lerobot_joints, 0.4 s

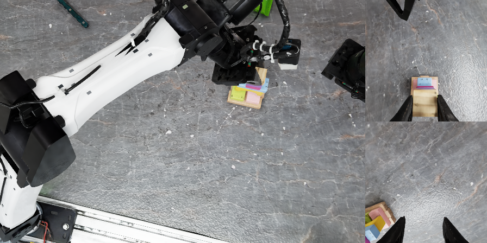R joints 10 111 97 -67 5 31, 403 -252 129, 16 -6 -99, -38 -93 0, 50. L joints -38 127 113 -48 31 45, 375 -88 130, 0 -64 -77, -100 -1 1, 29. Camera 141 0 755, 17 4 -98, 23 -97 0
{"right_j1.pos": 10.0, "right_j2.pos": 111.0, "right_j3.pos": 97.1, "right_j4.pos": -67.4, "right_j5.pos": 5.1, "right_j6.pos": 31.2, "right_grip.pos": 54, "left_j1.pos": -37.5, "left_j2.pos": 127.5, "left_j3.pos": 112.7, "left_j4.pos": -48.1, "left_j5.pos": 30.7, "left_j6.pos": 44.9, "left_grip.pos": 31}

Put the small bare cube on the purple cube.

{"right_j1.pos": 10.0, "right_j2.pos": 111.0, "right_j3.pos": 97.1, "right_j4.pos": -67.4, "right_j5.pos": 5.1, "right_j6.pos": 31.2, "right_grip.pos": 55, "left_j1.pos": -37.6, "left_j2.pos": 127.0, "left_j3.pos": 111.1, "left_j4.pos": -46.7, "left_j5.pos": 30.2, "left_j6.pos": 44.5, "left_grip.pos": 54}
